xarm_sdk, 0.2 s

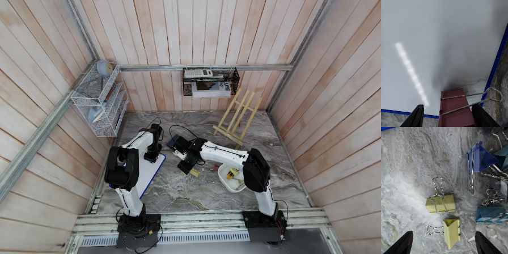R 259 70 80, 14 17 -97, 79 -62 0, 78. L 331 271 43, 3 12 -99, 95 -30 -1, 56. Camera -121 65 884, 63 -2 -78, -3 -100 0
right.set_servo_cartesian([259.1, 69.9, 80.3, 179.7, -12.9, 52.0])
right.set_gripper_position(702)
left.set_servo_cartesian([331.4, 271.0, 43.2, -179.5, -7.4, 72.3])
left.set_gripper_position(499)

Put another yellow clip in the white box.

right.set_servo_cartesian([260.0, 78.9, 69.5, 179.9, -13.8, 51.9])
right.set_gripper_position(711)
left.set_servo_cartesian([324.3, 270.2, 56.8, -178.6, -7.2, 72.1])
left.set_gripper_position(500)
